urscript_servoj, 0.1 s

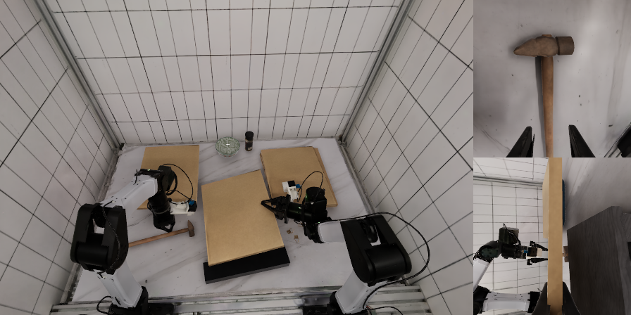R joints 12 99 33 46 -55 70, 337 -93 131, 36 91 -20, 0 -22 -98, 10. L joints -8 102 71 -67 3 65, 275 257 75, -15 -4 -99, -94 -29 15, 35. Camera -113 1 919, 65 1 -76, 2 -100 0
servoj([0.2128, 1.7236, 0.5692, 0.8054, -0.9605, 1.2163]) # right
rq_move(226) # right
servoj([-0.1315, 1.7753, 1.2342, -1.1760, 0.0586, 1.1347]) # left
rq_move(160) # left

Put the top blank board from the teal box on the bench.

servoj([0.2110, 1.7912, 0.5403, 0.9125, -0.9567, 1.2300]) # right
rq_move(255) # right
servoj([-0.1315, 1.7713, 1.2347, -1.1750, 0.0588, 1.1332]) # left
rq_move(161) # left
